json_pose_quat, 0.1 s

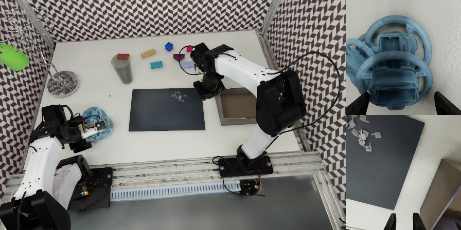R 266 -181 109, 5 1 -100, 26 -97 1, 19. L 172 308 48, 42 -11 -90, -89 -25 -38, 84. Camera -182 -31 836, 46 -1 -89, -7 -100 -2
{"right": {"position": [0.266, -0.181, 0.109], "rotation": [0.000, 0.991, 0.131, 0.026], "gripper": 0.019}, "left": {"position": [0.172, 0.308, 0.048], "rotation": [0.087, -0.765, 0.604, -0.205], "gripper": 0.084}}

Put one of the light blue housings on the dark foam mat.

{"right": {"gripper": 0.020}, "left": {"position": [0.183, 0.310, 0.043], "rotation": [0.103, -0.766, 0.599, -0.208], "gripper": 0.083}}
